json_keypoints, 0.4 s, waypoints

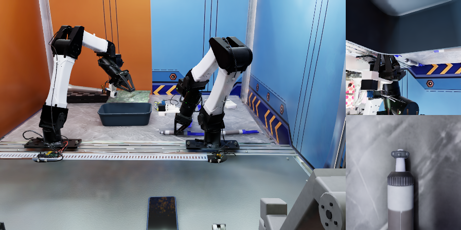R 126 -171 17, 1 38 -92, 100 -5 -1, 18. L 290 44 160, -32 -70 -63, 91 -41 -2, 24. Camera -976 -165 491, 94 1 -34, 1 -100 0
{"right": {"points": [124.8, -216.7, 127.9, 106.7, -169.6, 17.4, 145.2, -171.5, 17.0]}, "left": {"points": [329.2, 128.3, 236.1, 310.1, 35.2, 159.7, 270.3, 52.9, 160.5]}}

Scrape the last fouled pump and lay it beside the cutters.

{"right": {"points": [126.7, -218.1, 186.4, 120.9, -166.0, 78.1, 140.8, -168.0, 77.9]}, "left": {"points": [329.1, 128.4, 236.0, 299.4, 40.0, 159.8, 281.1, 48.2, 160.1]}}
